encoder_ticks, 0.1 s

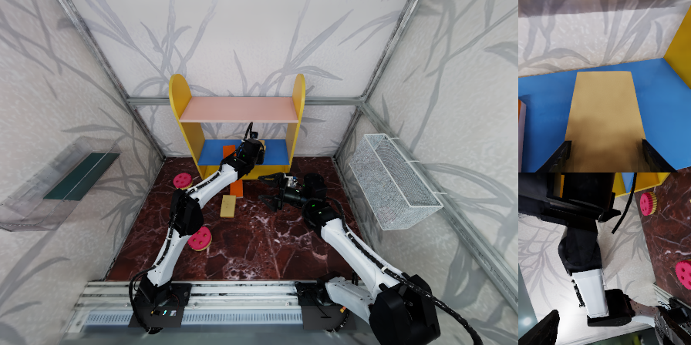R joints 19 68 45 14 -48 97, 293 -69 296, 37 92 -11, -26 -1 -97, 87. L joints -36 140 133 -21 -24 -12, 582 -42 205, 88 -15 -45, -17 -99 0, 54. Camera -50 -59 799, 64 0 -77, 0 -100 0
2269,2826,2558,2213,1497,3152,87,1634,3643,3558,1805,1777,1909,54

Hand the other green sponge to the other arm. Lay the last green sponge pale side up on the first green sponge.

2269,2826,2558,2213,1497,3152,88,1635,3714,3648,1779,1783,1903,38
